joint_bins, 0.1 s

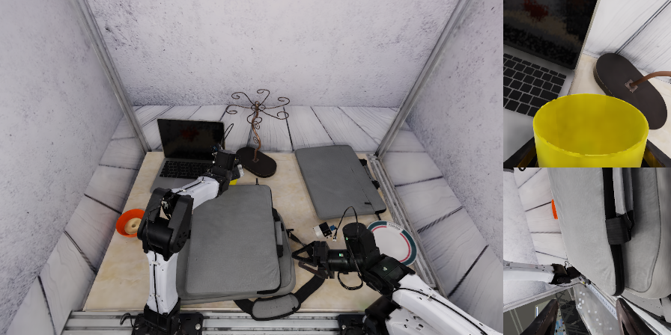R joints 32 45 22 -15 -41 66, 151 -84 154, 18 87 -45, -11 -44 -89, 53. L joints -20 117 80 -2 -14 -32, 538 157 117, 80 -3 -60, 18 -94 28, 79. Camera -128 63 876, 66 0 -75, 0 -100 1

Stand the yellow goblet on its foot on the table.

128 128 128 128 128 128 149 125 129 123 144 126 137 193
